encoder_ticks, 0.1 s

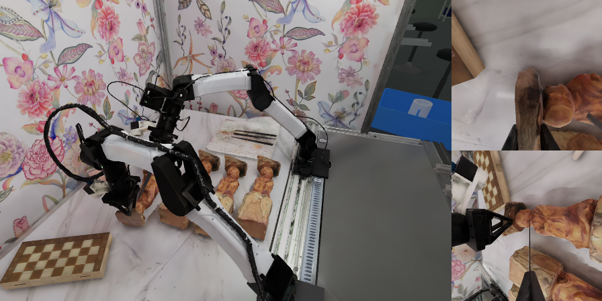R joints 28 137 133 -57 -32 35, 457 42 159, 12 65 -75, 7 -76 -65, 1. L joints -13 144 138 -85 1 -21, 466 198 75, -2 -1 -100, 15 -99 0, 23. Camera 11 595 675, 28 -75 -59, -94 -34 -1
2370,3607,3563,1401,1688,2451,1,1905,3685,3614,1081,2059,1805,23

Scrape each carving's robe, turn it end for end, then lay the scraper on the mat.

2325,3547,3466,1410,1688,2450,0,1905,3685,3614,1081,2059,1805,0
